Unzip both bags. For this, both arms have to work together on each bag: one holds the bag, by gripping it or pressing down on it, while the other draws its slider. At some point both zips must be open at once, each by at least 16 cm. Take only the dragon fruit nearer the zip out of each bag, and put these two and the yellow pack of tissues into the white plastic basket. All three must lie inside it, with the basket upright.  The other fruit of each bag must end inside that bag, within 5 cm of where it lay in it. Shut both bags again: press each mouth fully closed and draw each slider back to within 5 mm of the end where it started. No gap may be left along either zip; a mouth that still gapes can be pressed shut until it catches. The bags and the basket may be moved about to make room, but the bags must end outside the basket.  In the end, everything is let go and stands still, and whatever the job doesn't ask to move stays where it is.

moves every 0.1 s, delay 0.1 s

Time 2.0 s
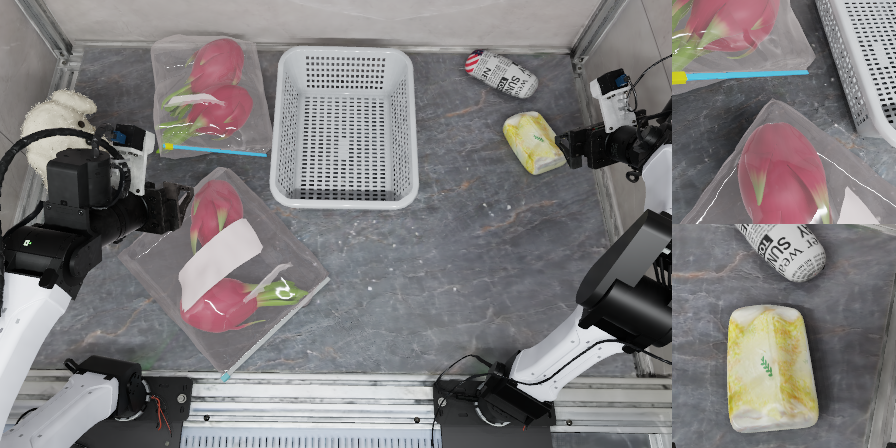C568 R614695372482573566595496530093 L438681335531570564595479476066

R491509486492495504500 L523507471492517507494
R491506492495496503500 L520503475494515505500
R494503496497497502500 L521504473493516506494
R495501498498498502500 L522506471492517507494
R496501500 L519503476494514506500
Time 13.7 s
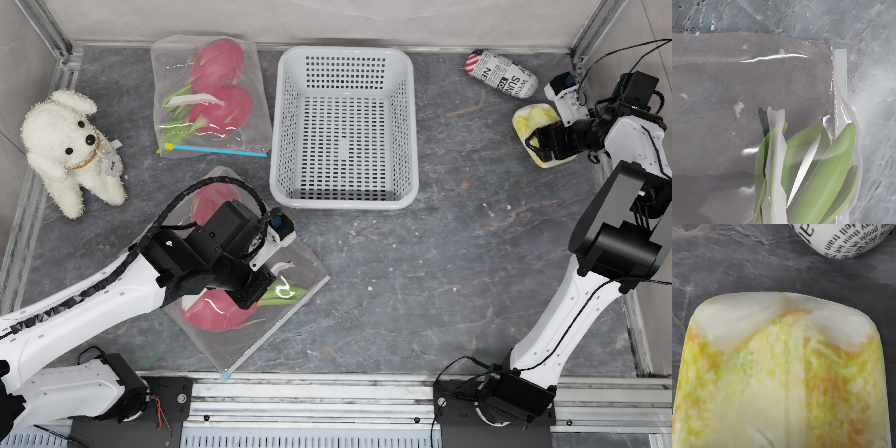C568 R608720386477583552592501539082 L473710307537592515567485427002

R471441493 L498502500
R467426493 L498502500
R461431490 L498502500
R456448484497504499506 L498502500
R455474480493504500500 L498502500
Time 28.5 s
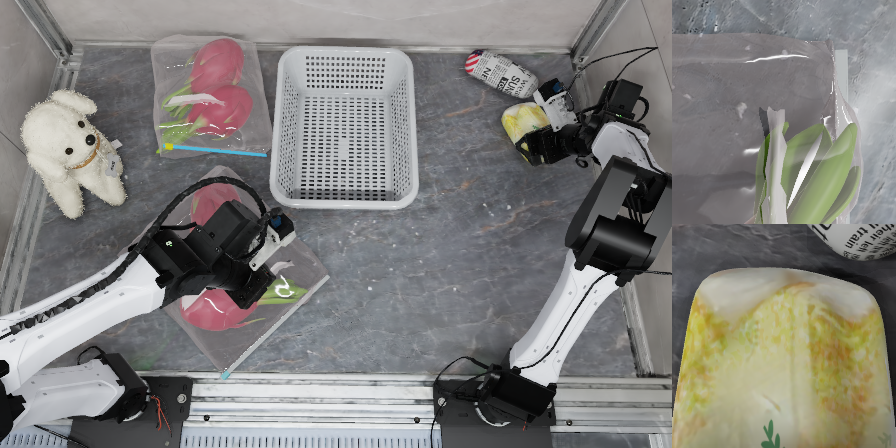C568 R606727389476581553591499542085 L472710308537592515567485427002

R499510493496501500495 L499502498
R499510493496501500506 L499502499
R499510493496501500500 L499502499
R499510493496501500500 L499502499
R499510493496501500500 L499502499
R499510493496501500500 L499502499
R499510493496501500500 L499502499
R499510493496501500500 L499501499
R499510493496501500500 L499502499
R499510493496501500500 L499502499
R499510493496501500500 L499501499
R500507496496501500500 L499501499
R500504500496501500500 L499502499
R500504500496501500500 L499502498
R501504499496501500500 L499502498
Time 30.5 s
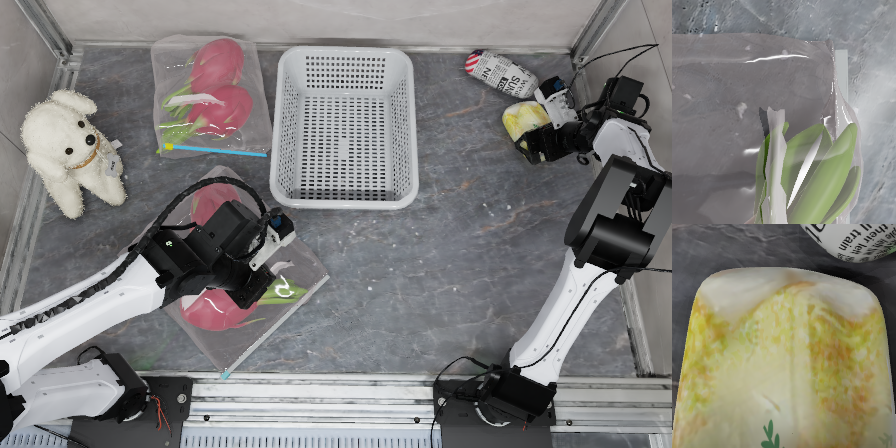C568 R607727390476582552591500541092 L472710308537592516567485427002

R499504497 L499502499
R500504497 L499502498
R501504498 L499502498
R501507498 L499502499
R501509497 L499502499
R501512497 L499502499
R500515497 L499502498
R500515497 L499502499
R500514497 L499502499
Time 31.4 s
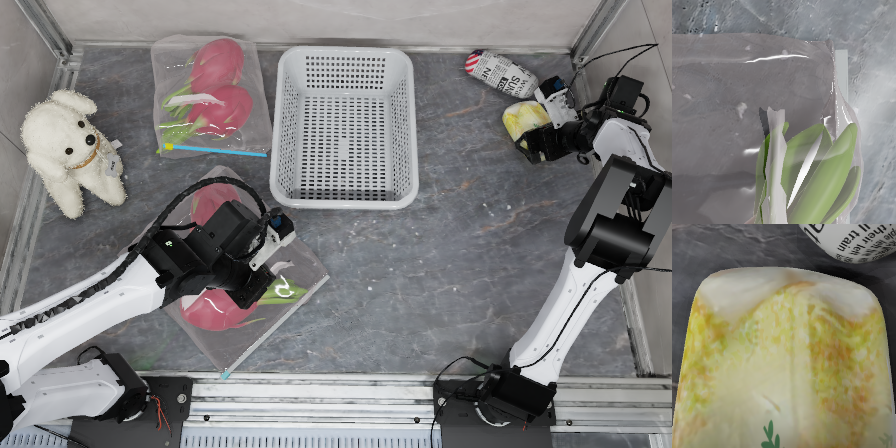C568 R607728390476582552591500541092 L472710308537592516567485427002

R500513496498500500495 L499502499
R499510497498500500495 L499502498
R499510496498500499492 L499502498
R499510496498500499492 L499502499
R499510496498500499495 L499502499
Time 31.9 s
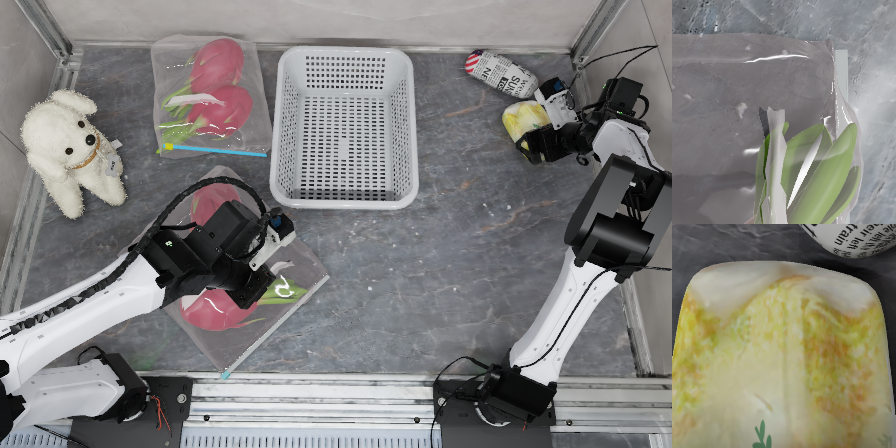C568 R607728390476582552591500541088 L472710308537592516567485427002

R499510496498500499495 L499502499
R499510496498500499506 L499502499
R498510496 L499502499
R499510496 L499502498
R498510496 L499502498
R498510496 L499502499
R498510496 L499502499
R498510495 L499501499
R499510495 L499502498
R498510495 L499501499
R498510495 L499502499
R491489494 L499502499
R483467492 L499502499
R477446490 L499501499
R472426489 L499502498
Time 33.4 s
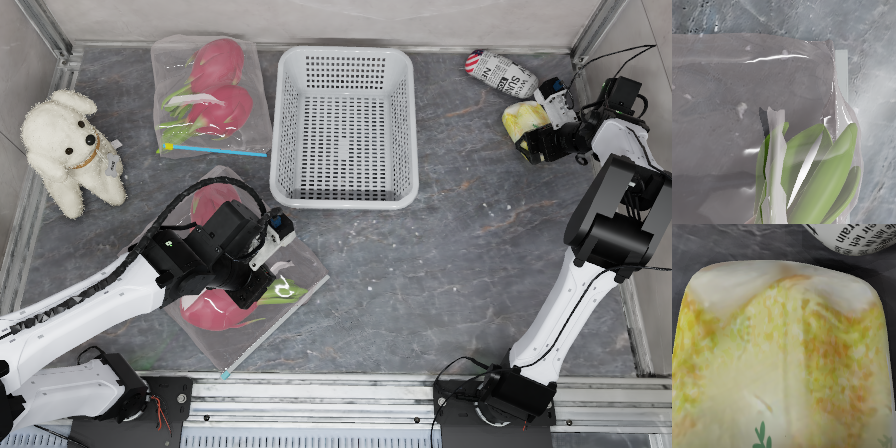C568 R606728389477584550592502540088 L472710308537592516567486427002

R479428496503499499500 L499502498
R481414504509499498500 L499502499
R490424511512499497500 L499501499
R485413510513499496500 L499502499
R488423512514498496500 L499502498
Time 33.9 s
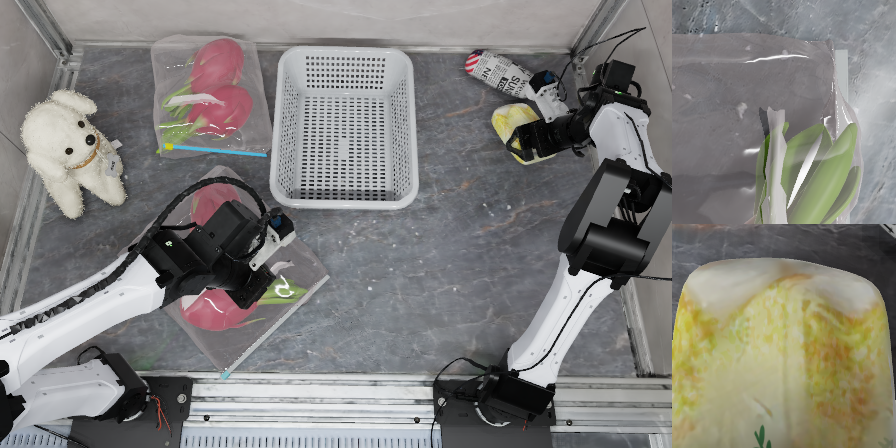C568 R598718383475588539592509539088 L472710308537592516567486427002

R472421508514498496500 L499502499
R477431508515498497500 L499502499
R465429504514498497500 L499502499
R460436501514499497500 L499502498
R456442498513499498500 L499501499
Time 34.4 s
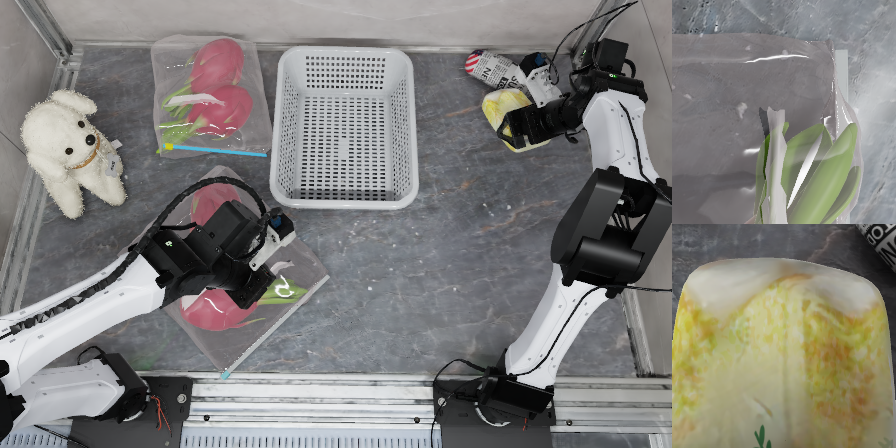C568 R588706382475588540592507540088 L472710308537592516567486427002

R454446498513499498500 L499502499
R470450504514500498500 L499502499
R472450505515501498500 L499502498
R470450505515501498500 L499502498
R463448503516501499500 L499502499
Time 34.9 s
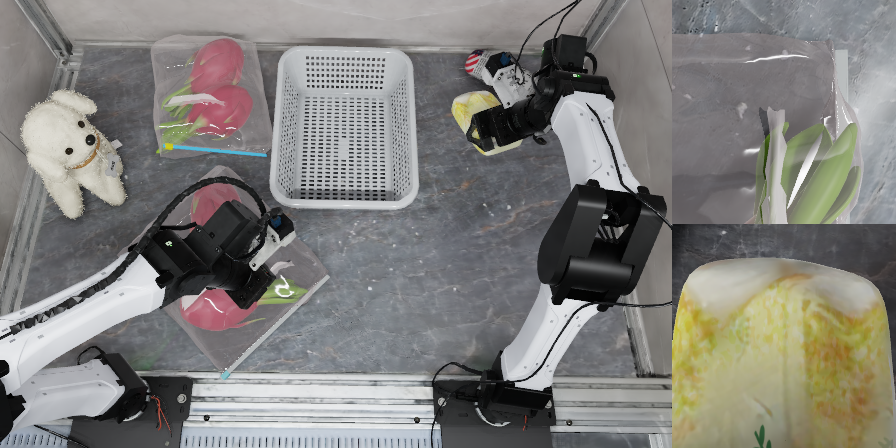C568 R573702377476590537591508540088 L472710308537592516567486427002

R468448507517499499500 L499502499
R468449507517501500500 L499501499
R467451507516503500500 L499502498
R461453503515504500500 L499502499
R468454506515502500500 L499502499
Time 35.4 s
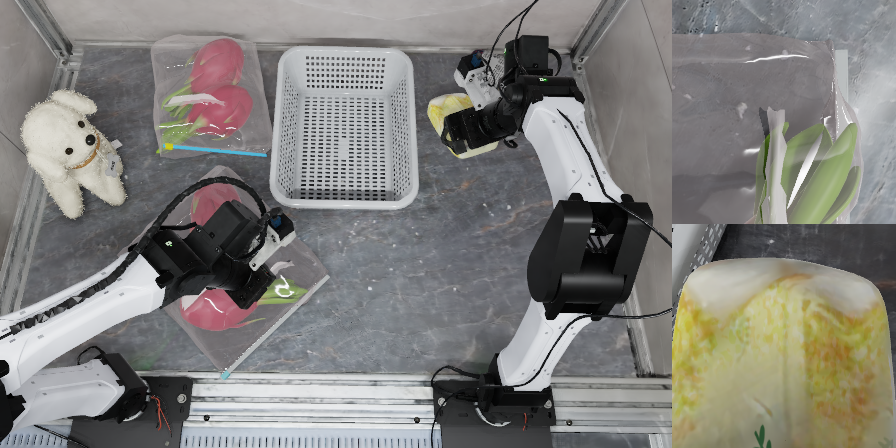C568 R559699374478590537592506539088 L472710308537592516567486427002

R467455506515505500500 L499502499
R468458506514509500500 L499501498
R463459503513512500500 L499501498
R468460504514508501500 L499502499
R468461503513509502500 L499502499
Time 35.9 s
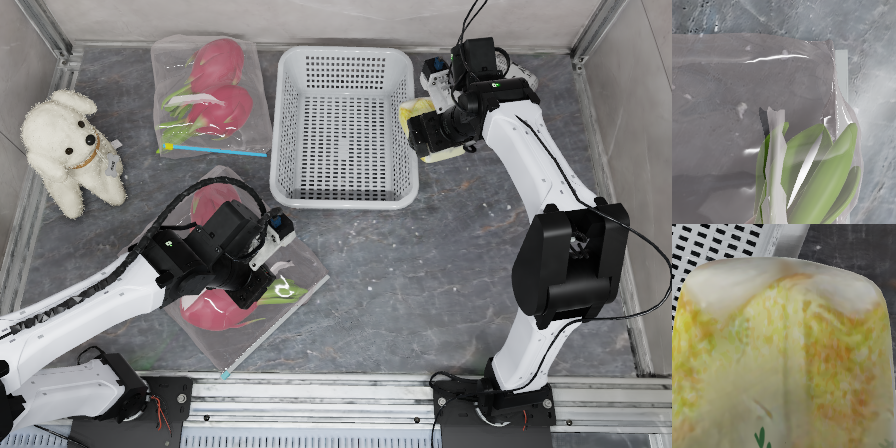C568 R544699371484592536594503534088 L472710308537592516567486427002

R468462503512511502500 L499502499
R462463502512512502500 L499502499
R468463503512509503500 L499502499
R466463505511509503500 L499502499
R466465507510511503500 L499502498
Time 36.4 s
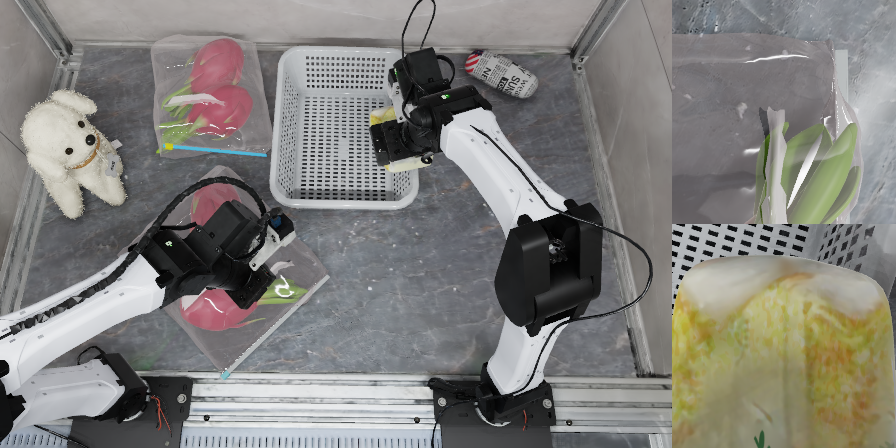C568 R531699367491593536597500525088 L472710308537592516567486427002

R460467507510513503500 L499502498
R466470506510509503500 L499502499
R466475504508510503500 L499502499
R467477504508513503500 L499502499
R464478506508514503500 L499502498
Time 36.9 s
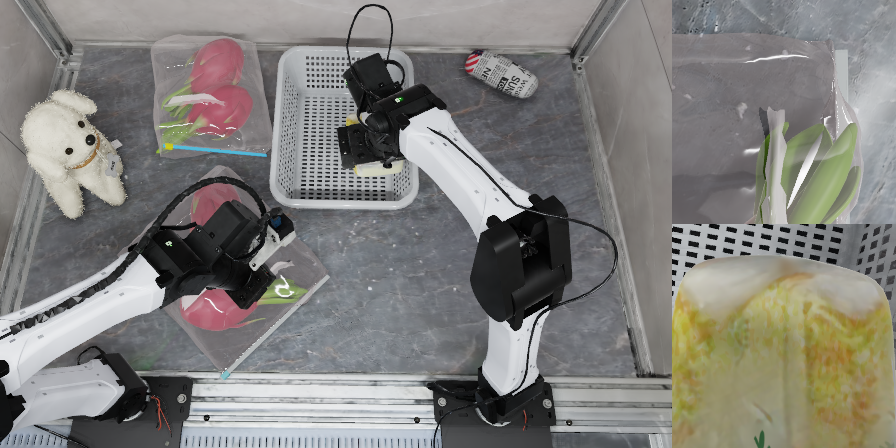C568 R518699365498594535599497514088 L472710308537592516567486427002

R468491504509510504500 L499501499
R476501505510507505500 L499502499
R484509508510505505500 L499501499
R488515513511503506500 L499501498
R488516518513502507500 L499501498
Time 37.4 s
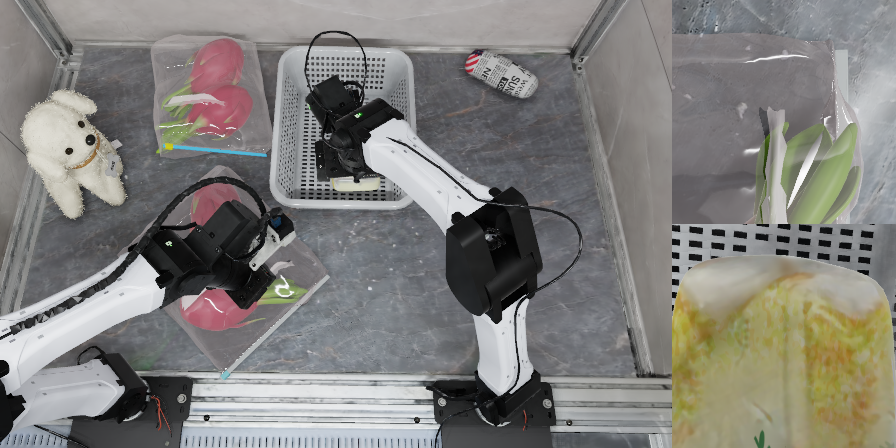C568 R511709361504595532600494504088 L472710308537592516567486427002

R486517519513500507500 L499502499
R485511521514500507500 L499502499
R483507523514499508500 L499502499
R483504522514499508500 L499501498
R485509519512499507500 L499501498
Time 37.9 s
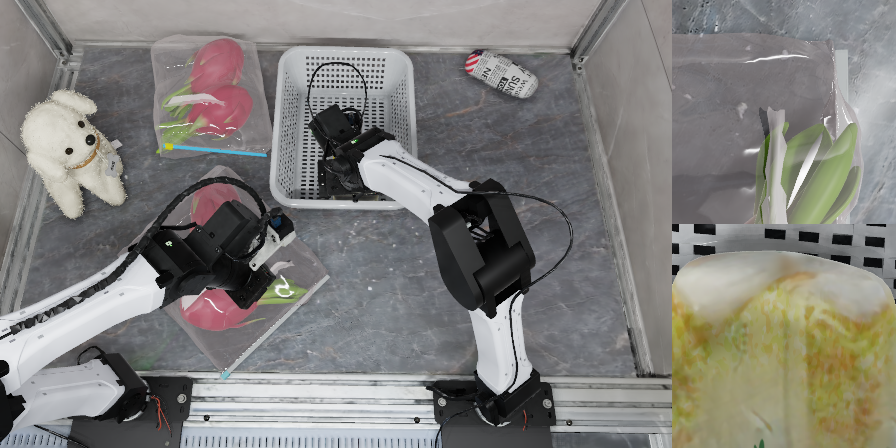C568 R511725361505594533600494502088 L472710308537592516567486427002

R486502516510498506514 L499502499
R489499513508498504505 L499502499
R491499509506498503500 L499502499
R493499506505498502500 L499502498
R494499505504498501500 L499502498
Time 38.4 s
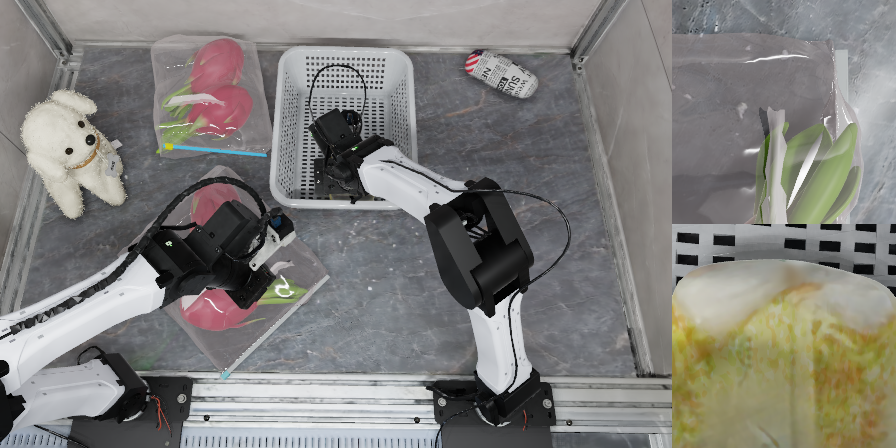C568 R509726364501592539600498502092 L472710308537592516567486427002

R495498504503498501500 L499501499
R495479503503498501500 L499502499
R496459503503498501500 L499502499
R499440503505499501495 L499501498
R502423505509500502495 L499502499
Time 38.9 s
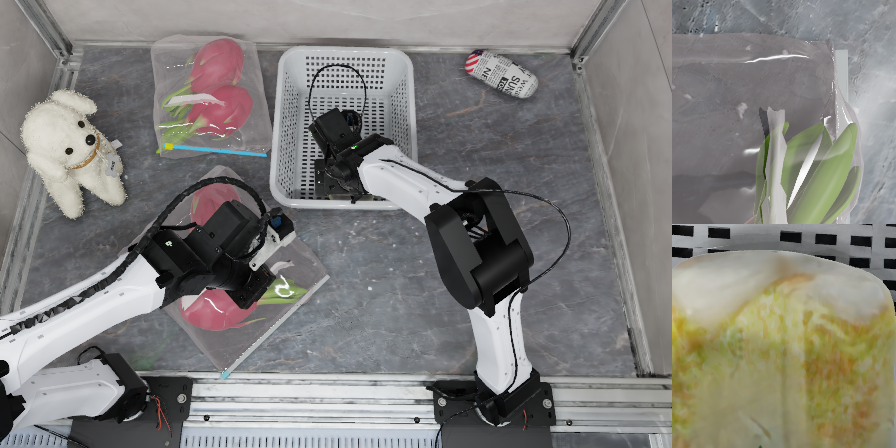C568 R510725363503593537600497502092 L472710308537592516567486427002

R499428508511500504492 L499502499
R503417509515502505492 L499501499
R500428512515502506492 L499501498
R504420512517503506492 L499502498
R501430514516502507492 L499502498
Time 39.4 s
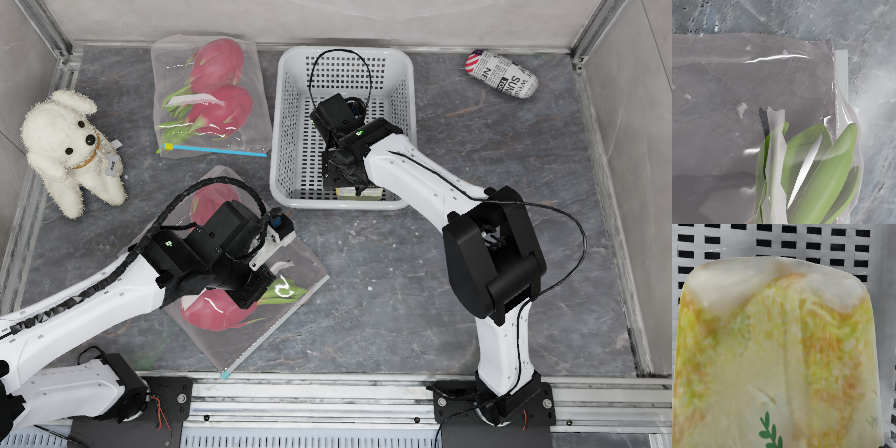C568 R513714360506593536600493500080 L472710308537592516567486427002

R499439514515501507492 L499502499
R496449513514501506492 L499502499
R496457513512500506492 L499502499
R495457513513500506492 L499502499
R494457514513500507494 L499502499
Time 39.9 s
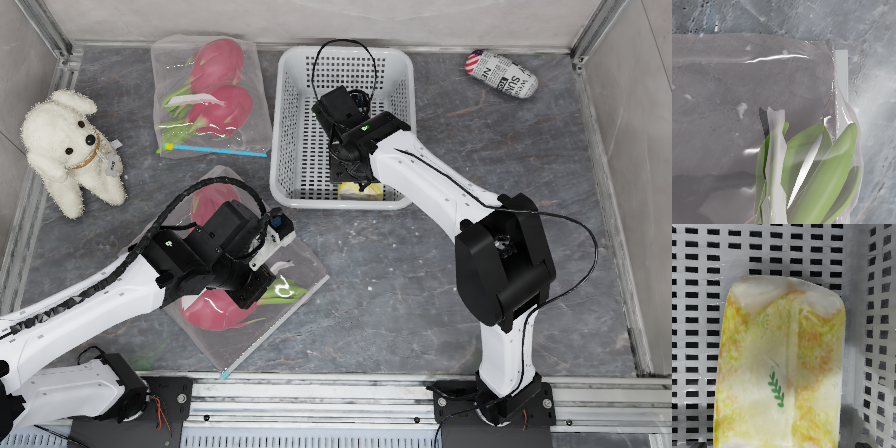C568 R514708360507592538600493499064 L472710308537592516567486427002

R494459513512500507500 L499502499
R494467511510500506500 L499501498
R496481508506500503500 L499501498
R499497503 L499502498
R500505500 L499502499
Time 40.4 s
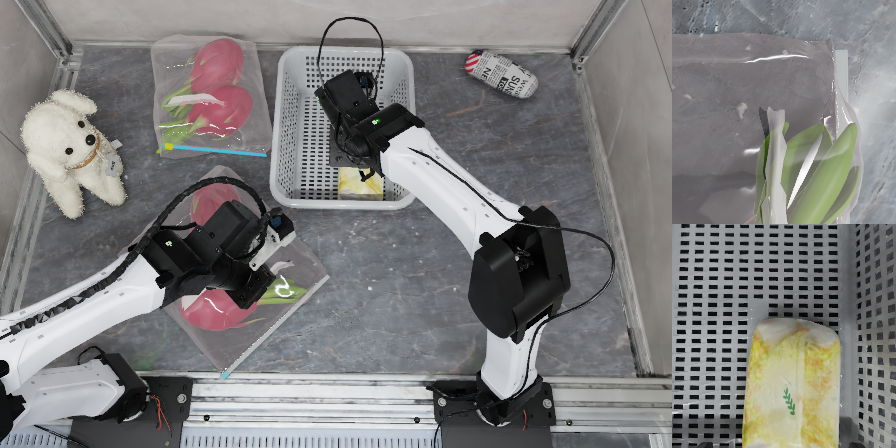C568 R512696364501587549600500498060 L472710308537592516567486427002

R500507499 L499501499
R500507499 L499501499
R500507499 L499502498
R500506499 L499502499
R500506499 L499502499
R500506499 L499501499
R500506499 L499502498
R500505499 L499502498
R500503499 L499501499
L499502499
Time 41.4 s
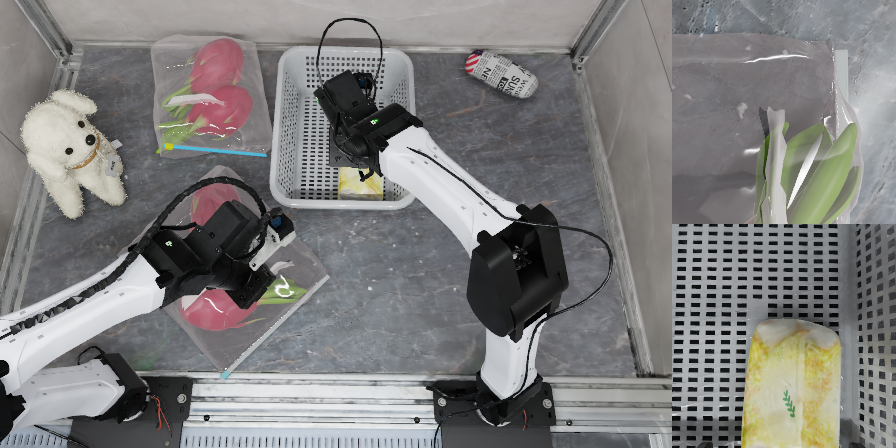C568 R512697364502587548600499498060 L472710308537592516567486427002

L499501499
L499501498
R516501500500500500495 L499502499
R531500502501500500495 L499502499
R543498502 L499502499
R531487503503499502500 L499502498
R526480506506498504495 L499501498
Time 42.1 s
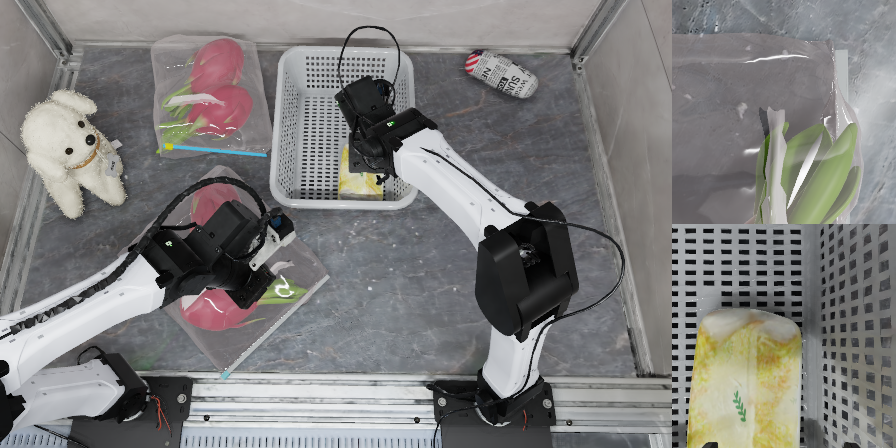C568 R523702364507589545600495495056 L472710308537592516567486427002

R526482506506497505495 L499502498
R532488503504497504500 L499502499
R526488504504497503500 L499502499
R513494508504497503500 L499501499
R503500511504496504500 L499502498
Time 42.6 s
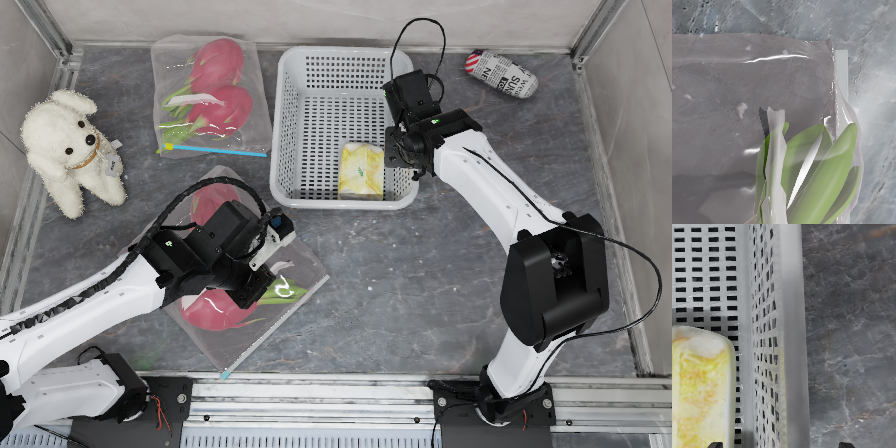C568 R536701366506588547600496494052 L472710308537592516567486427002

R500505511504496504500 L499501498
R500509511503497503500 L499502498
R499511510502498502500 L499502499
R497511509501498502500 L499502499
R497511507501498502500 L499501499
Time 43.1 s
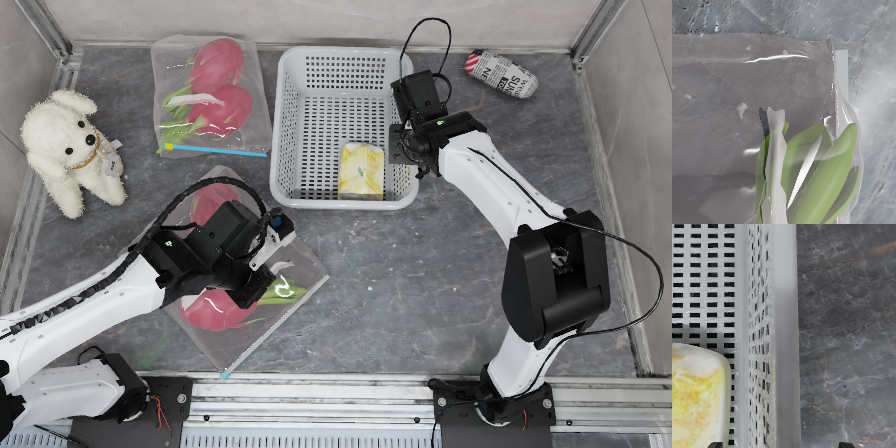C568 R537703369504587549600498496052 L472710308537592516567486427002

R498509506501498502500 L499501498
R498509506501498502500 L499501498
R498509507 L499501499
R498508505 L499502499
R498505503500499502495 L499501499
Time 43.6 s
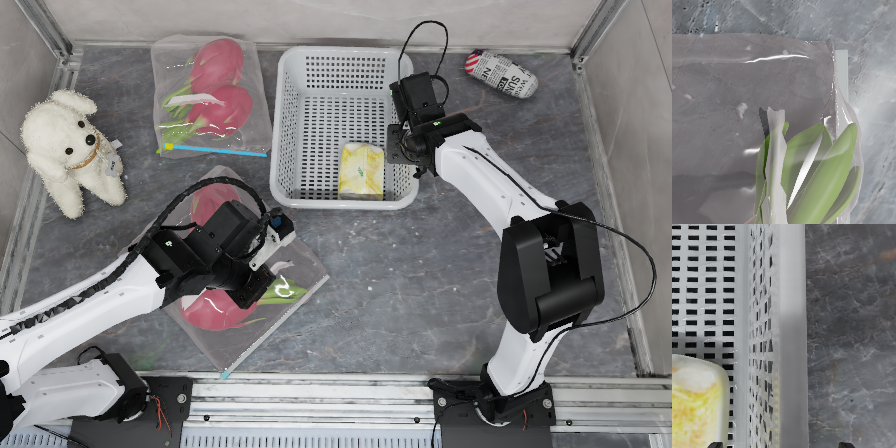C568 R537706371504587550600498497052 L472710308537592516567486427002

R498503502500499502495 L499501498
R498502501500499502492 L499501498
R498501501500499502492 L499501498
R498501501500499502492 L499502499
R499501501500499502492 L499502499
